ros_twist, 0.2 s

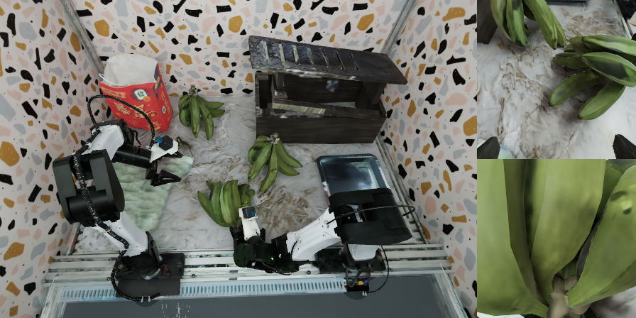R 102 42 32, 68 49 -54, 38 -87 -32, 28. L 263 222 160, 3 -85 -53, -100 -5 3, 89. Camera -179 46 851, 56 -2 -83, -3 -100 0

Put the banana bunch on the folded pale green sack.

right_twist: {linear: {x: 0.004, y: 0.041, z: 0.081}, angular: {x: 0.17, y: 0.21, z: 0.03}}
right_gripper: {position: 0.017}
left_twist: {linear: {x: 0.000, y: 0.000, z: 0.000}, angular: {x: 0.00, y: 0.00, z: 0.00}}
left_gripper: {position: 0.090}
